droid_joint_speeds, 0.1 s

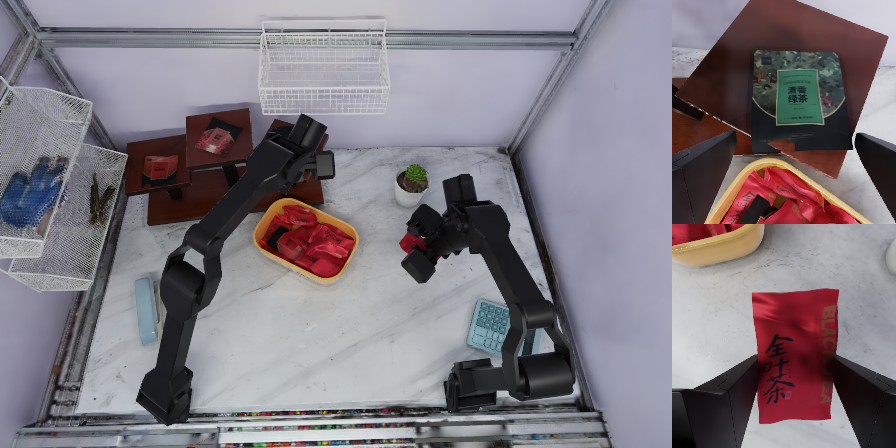R joints 6 83 65 -57 -14 -40, 293 -233 131, 23 28 -93, 74 -67 -2, 46. L joints -34 126 126 -59 -22 -32, 482 56 187, 61 5 -79, 8 -100 0, 83. Camera -101 -14 967, 48 -3 -87, -3 -100 2

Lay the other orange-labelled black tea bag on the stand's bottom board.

[0.00, 0.00, 0.00, 0.00, 0.00, 0.00, 0.52, -0.05, -0.87, -1.16, 0.14, 0.51, 0.70, 0.02]
